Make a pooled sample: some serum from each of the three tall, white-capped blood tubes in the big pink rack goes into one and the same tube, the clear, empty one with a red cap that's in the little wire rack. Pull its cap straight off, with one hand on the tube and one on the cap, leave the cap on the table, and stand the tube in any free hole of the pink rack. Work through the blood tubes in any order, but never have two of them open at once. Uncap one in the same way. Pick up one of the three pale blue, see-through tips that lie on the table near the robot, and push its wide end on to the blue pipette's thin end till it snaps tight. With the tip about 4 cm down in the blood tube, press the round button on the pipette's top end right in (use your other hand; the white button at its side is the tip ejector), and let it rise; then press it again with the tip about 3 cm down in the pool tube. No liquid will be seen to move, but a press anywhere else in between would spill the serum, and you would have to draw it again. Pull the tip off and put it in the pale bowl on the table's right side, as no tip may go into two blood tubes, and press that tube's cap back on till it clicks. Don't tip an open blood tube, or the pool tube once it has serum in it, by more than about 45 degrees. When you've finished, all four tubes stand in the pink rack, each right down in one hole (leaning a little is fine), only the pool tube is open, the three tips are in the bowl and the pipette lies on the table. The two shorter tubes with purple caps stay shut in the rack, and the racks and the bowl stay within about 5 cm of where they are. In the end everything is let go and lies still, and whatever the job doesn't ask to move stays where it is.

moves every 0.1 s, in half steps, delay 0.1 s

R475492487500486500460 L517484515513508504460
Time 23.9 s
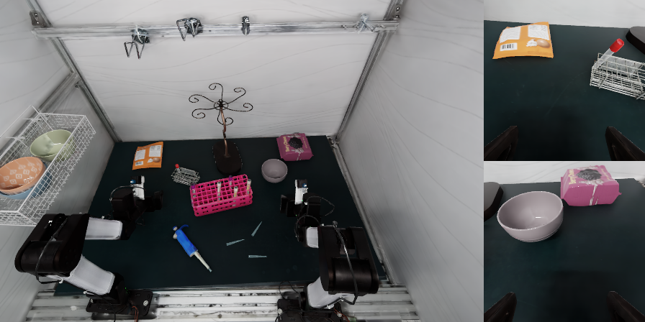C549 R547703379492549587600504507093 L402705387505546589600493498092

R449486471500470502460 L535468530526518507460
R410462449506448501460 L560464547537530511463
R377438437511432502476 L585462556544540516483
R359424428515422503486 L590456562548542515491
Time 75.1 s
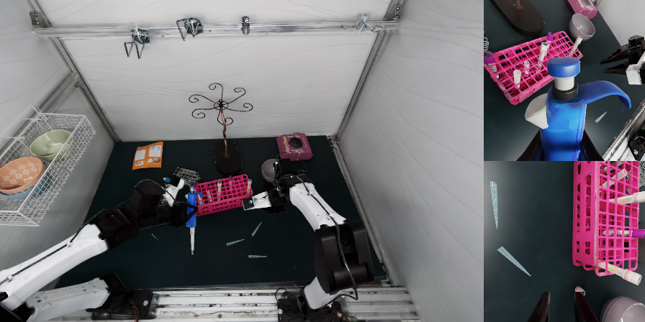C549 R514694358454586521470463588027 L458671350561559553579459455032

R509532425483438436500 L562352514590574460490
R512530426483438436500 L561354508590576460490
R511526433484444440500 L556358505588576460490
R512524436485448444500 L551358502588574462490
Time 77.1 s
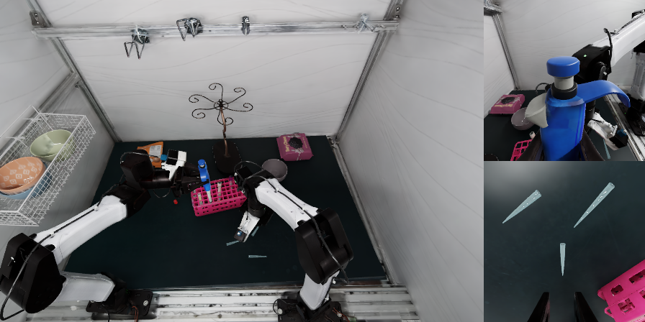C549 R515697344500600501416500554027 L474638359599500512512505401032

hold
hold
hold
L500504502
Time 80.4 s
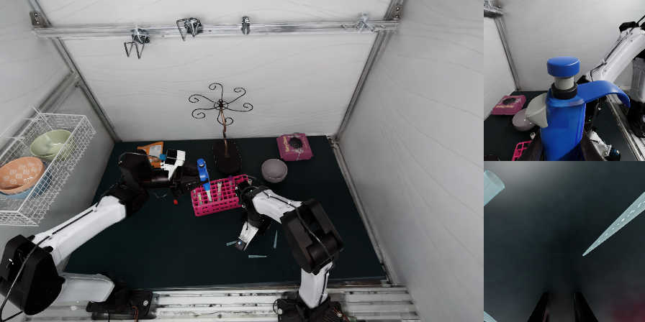C549 R515718345500600502416499554027 L474637359599499512512505401032

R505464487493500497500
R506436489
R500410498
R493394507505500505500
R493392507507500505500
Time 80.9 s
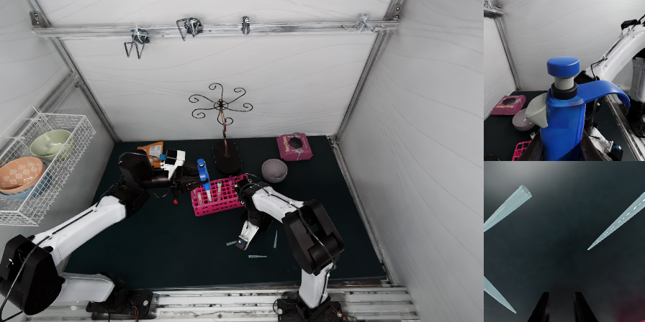C549 R515712343502600498416502553027 L474637359599499512512505401032

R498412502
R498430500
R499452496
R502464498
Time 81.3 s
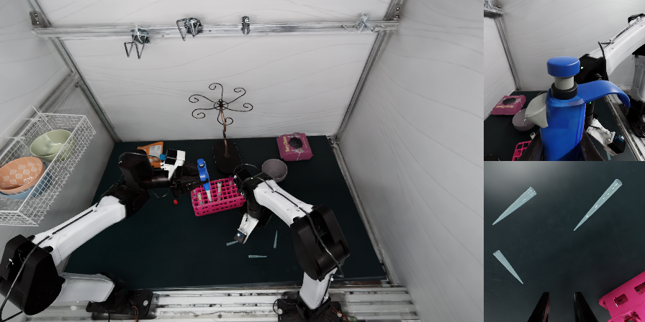C549 R515701345501600500415501553027 L474637359599499512512505401032

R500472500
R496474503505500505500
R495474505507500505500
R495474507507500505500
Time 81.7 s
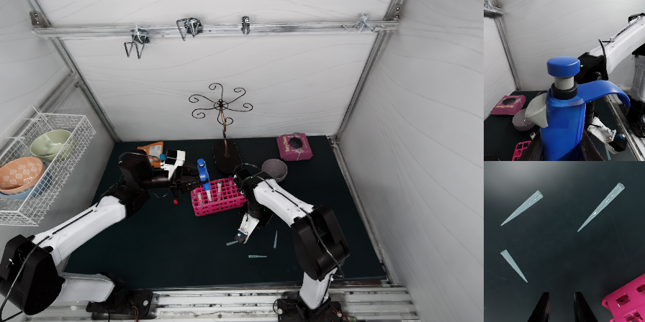C549 R515701344501600498415502553027 L474637359599499512512505401032

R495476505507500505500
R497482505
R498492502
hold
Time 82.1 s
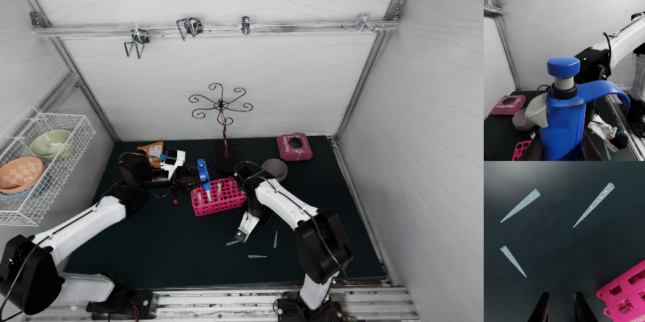C549 R515698344500600501415499553027 L474637359599500512512505401032

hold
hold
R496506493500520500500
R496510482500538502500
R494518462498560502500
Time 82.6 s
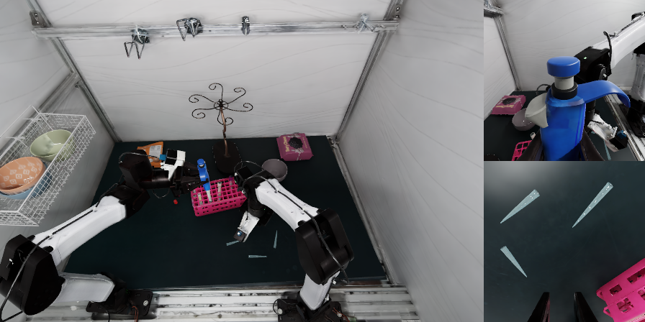C549 R514698344499600502417498556027 L474637359599500512512505401032

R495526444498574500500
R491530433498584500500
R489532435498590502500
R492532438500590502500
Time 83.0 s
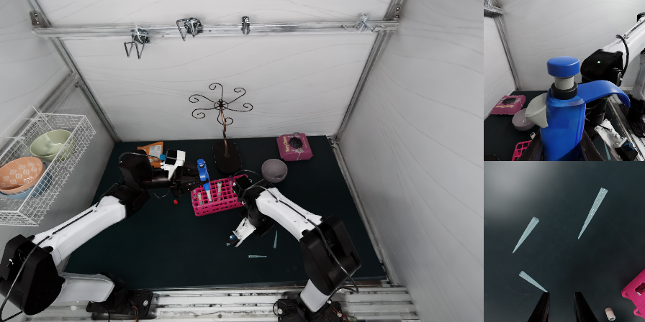C549 R513700335500600501439499579027 L474637359599500512512505401032

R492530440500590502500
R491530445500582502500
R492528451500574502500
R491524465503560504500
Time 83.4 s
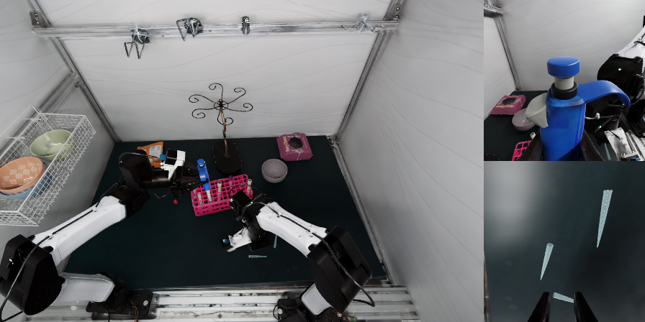C549 R511703325500600500469500595027 L474637359599500512512505401032

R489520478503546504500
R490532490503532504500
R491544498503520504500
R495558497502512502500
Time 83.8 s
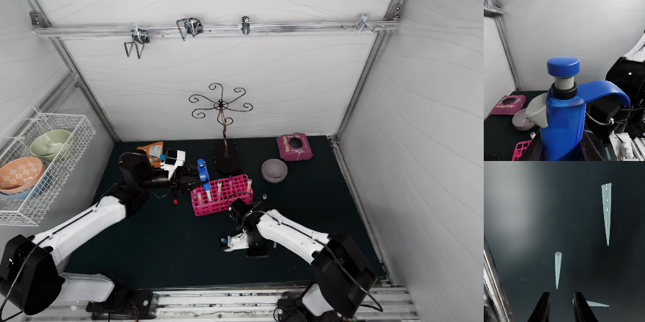C549 R510706320500600501493499600027 L474637359599500512512505401032

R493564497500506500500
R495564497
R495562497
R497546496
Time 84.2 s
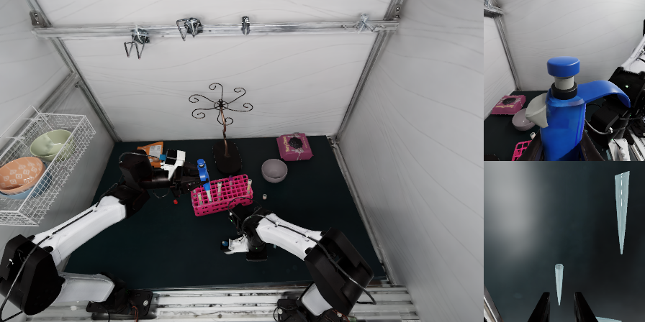C549 R510713320500600501496499600027 L474637359599500512512505401032

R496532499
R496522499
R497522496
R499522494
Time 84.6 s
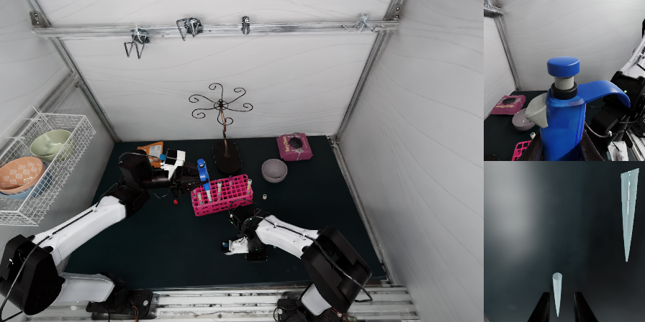C549 R509715320499600502496498600027 L474637359599500512512505401032

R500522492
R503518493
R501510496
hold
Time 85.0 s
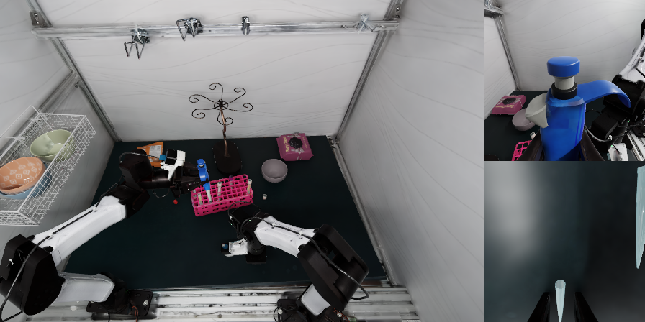C549 R510717319500600501497499600027 L474637359599500512512505401032

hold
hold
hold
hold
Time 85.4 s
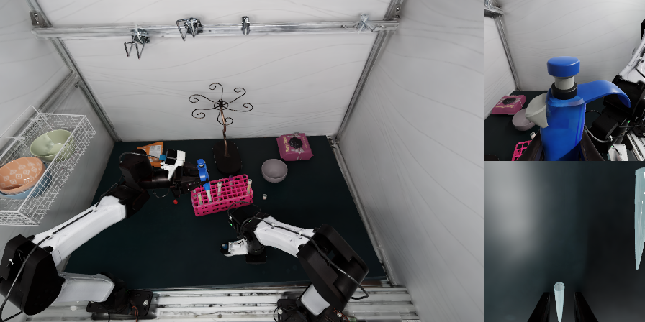C549 R509718319499600501497499600027 L474637359599500512512505401032

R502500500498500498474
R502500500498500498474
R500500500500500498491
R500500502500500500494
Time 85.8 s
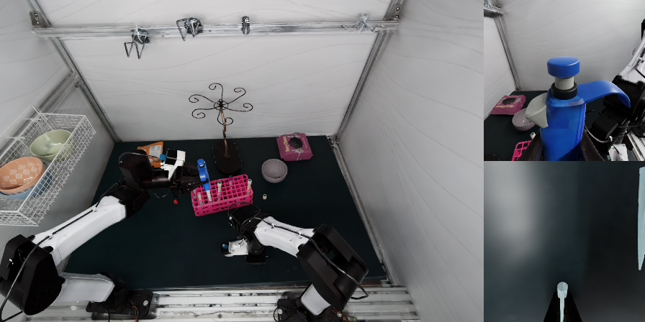C549 R509718319500600501497499600007 L474637359599500512512505401032

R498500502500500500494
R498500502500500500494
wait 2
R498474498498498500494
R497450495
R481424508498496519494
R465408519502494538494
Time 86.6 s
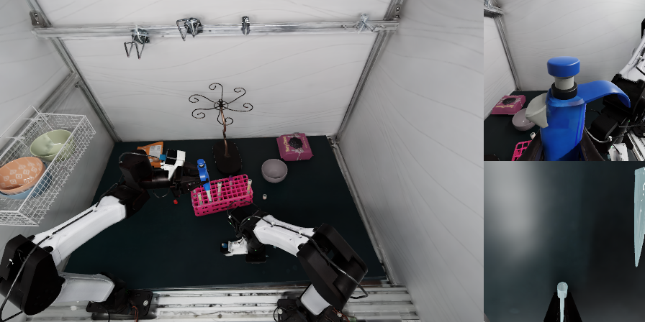C549 R509715319500600499497501600007 L474637359599500512512505401032

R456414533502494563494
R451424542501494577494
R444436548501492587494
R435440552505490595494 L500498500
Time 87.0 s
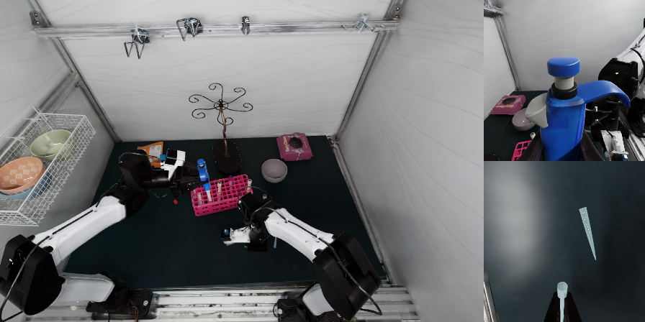C549 R505706324480598499499501600007 L474637359599500512512505401032

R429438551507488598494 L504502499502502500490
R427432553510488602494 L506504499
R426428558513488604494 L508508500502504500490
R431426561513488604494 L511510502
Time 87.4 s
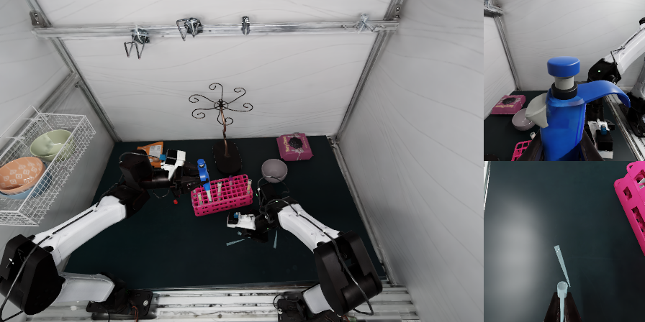C549 R498700332441581499500501600007 L474638359599500512512505401032

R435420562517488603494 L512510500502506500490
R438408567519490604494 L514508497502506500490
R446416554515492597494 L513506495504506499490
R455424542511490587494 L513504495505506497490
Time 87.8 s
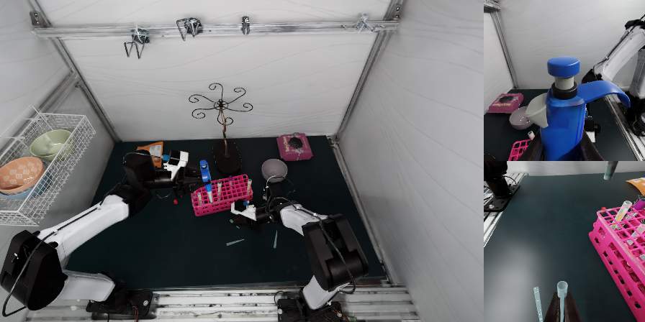C549 R489695343409542501501500600007 L476640359599501511511503401032

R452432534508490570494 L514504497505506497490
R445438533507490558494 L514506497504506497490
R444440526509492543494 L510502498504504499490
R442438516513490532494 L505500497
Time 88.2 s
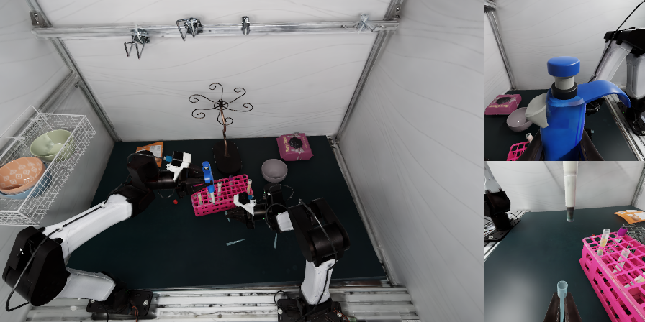C549 R484693349402519501502503600007 L477641359600500509509504400032

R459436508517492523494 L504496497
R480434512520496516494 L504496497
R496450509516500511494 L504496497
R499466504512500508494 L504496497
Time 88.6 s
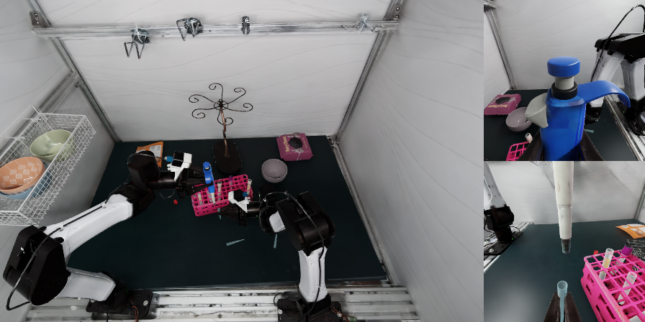C549 R477690350400508498498503600007 L477642359600500509509504400032

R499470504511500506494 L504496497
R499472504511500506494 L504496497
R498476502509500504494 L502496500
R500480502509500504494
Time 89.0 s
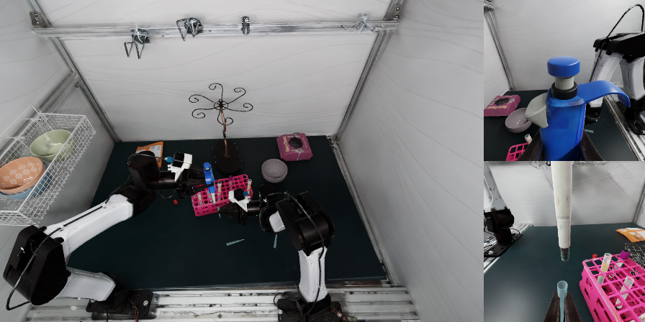C549 R477688351400506498498501600007 L478641359600500508508505400032

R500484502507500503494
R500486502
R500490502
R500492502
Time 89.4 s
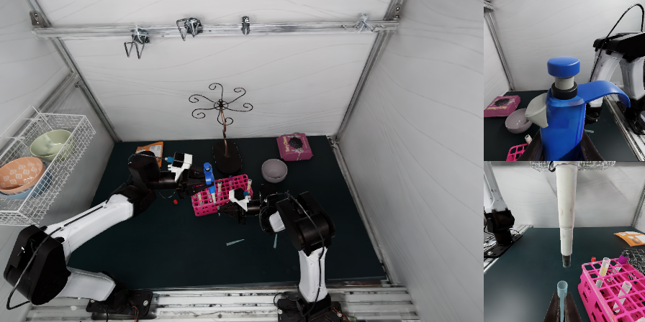C549 R476686351400505498498498600007 L478642359600500508508505400032

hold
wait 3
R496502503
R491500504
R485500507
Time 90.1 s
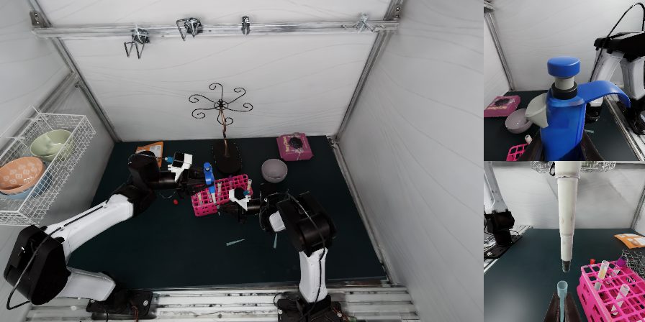C549 R476685351400504498498497600007 L478641359600500508508505400032

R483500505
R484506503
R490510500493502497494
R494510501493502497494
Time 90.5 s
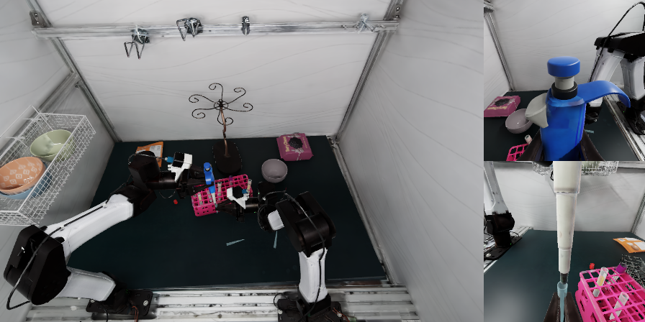C549 R475684351400504496496495600007 L478641359600500508508505400032

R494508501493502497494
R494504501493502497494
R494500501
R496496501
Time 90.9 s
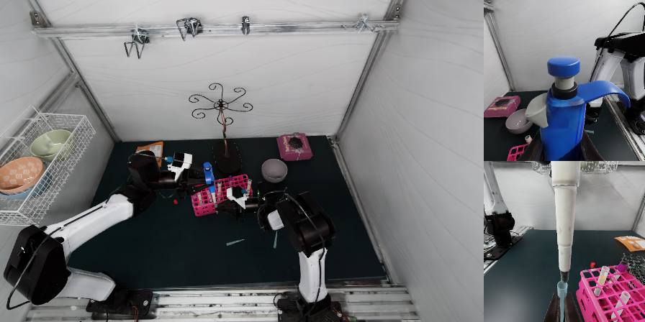C549 R475684351400504496496496600007 L478641359600500508508506400032

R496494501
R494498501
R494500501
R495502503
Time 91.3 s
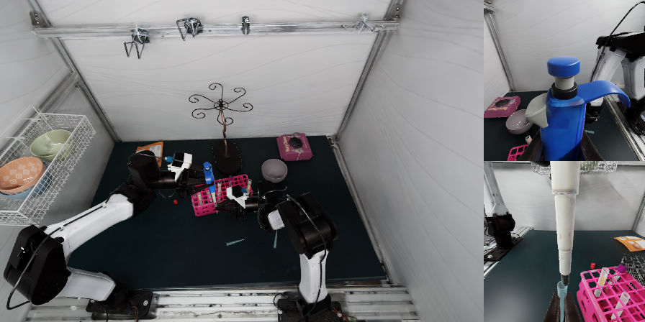C549 R475683351400504496496497600007 L478641359600500508508506400032

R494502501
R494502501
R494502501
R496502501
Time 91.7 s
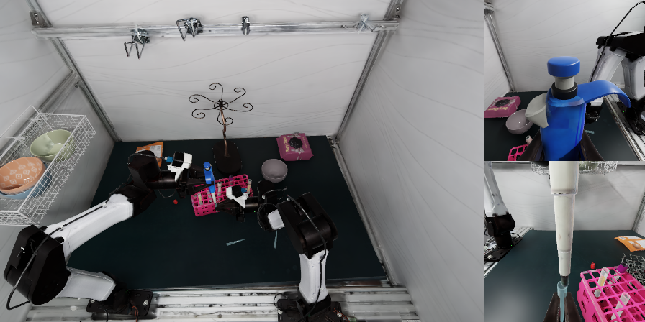C549 R474683351400505496496497600007 L478641359600500508508506400032

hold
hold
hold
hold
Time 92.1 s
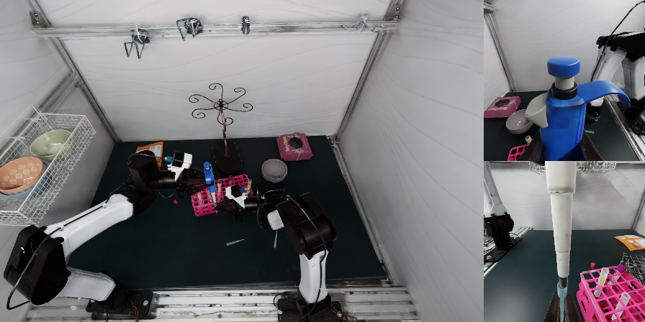C549 R474683352400505497497498600007 L478641359600500508508506400032

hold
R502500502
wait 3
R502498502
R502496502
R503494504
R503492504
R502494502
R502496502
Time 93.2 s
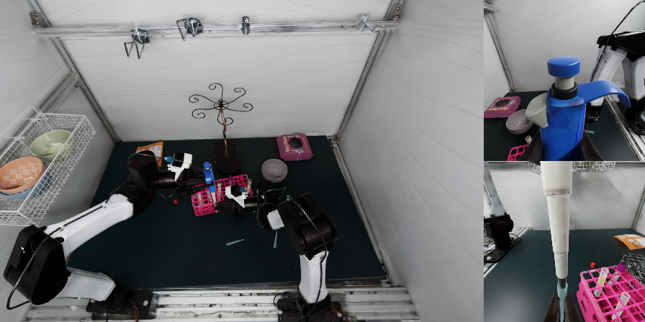C549 R474683352400505497497499600007 L478641359600500508508506400032

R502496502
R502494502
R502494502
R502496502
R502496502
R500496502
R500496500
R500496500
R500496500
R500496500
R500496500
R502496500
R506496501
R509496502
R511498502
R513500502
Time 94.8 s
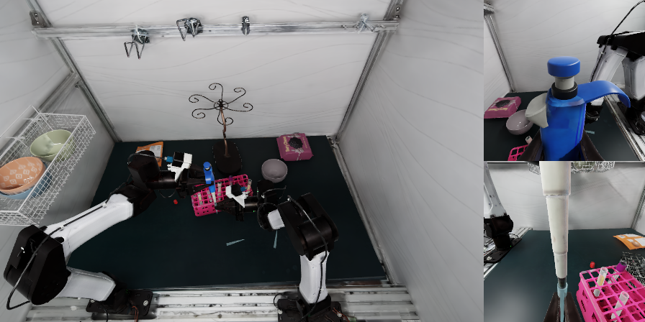C549 R474682352400505498497499600007 L478641359600499508508506400032

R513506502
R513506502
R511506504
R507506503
